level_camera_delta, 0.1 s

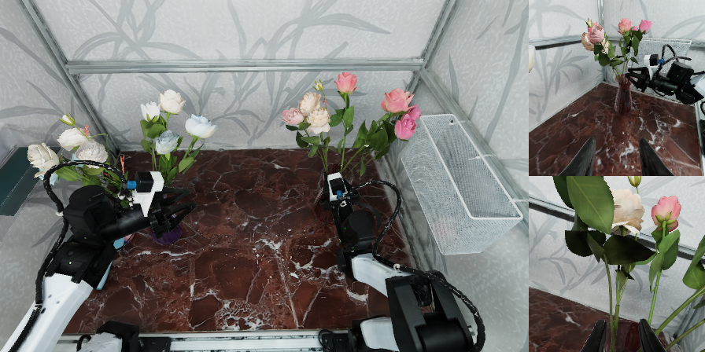R 188 621 506, -15 -21 97, 95 -30 8, 30. L -177 531 363, 87 9 49, 49 -1 -87, 41. Camera 882, 0 78 63, 100 0 0

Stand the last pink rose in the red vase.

R504504471497500499501 L500500500500500500501
